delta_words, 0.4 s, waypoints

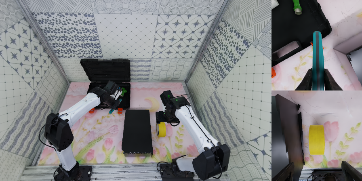R 195 713 336, 0 99 12, 100 0 2, 79. L -128 738 464, 18 93 31, 88 -1 -48, 19. Camera 894, 2 78 63, 100 -2 0

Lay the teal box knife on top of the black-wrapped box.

R tipaway 0 open 1 L right 114 up 26 near 104 tipaway 4 cw 1 tipright 1 close 11
